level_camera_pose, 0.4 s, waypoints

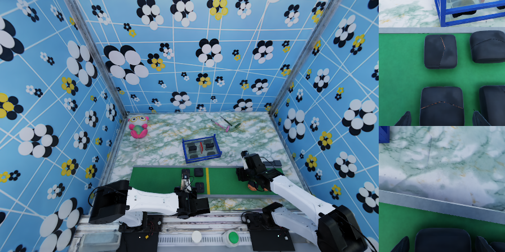R 294 836 351, -7 87 49, 99 -1 16, 66. L -26 811 253, -1 71 70, 100 1 0, 63. Camera 893, -1 77 63, 100 1 0
R573709338493587549599499516066 L494703313499571570600501500063

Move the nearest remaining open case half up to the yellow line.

R573710338493587548599499516066 L494697313500572570600500500063
